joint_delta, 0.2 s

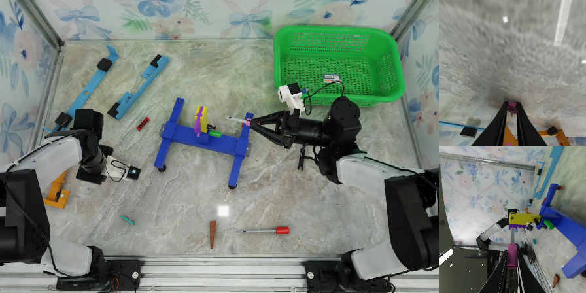R joints 12 95 37 54 -67 80, 323 -78 210, 18 98 -3, 10 -5 -99, 15. L joints 3 95 48 -37 -10 106, 276 348 16, 8 18 -98, -98 22 -4, 17. Camera -2 0 844, 39 1 -92, 0 -100 -1

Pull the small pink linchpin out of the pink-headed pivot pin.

R500500500500500500485 L501501499497501502483
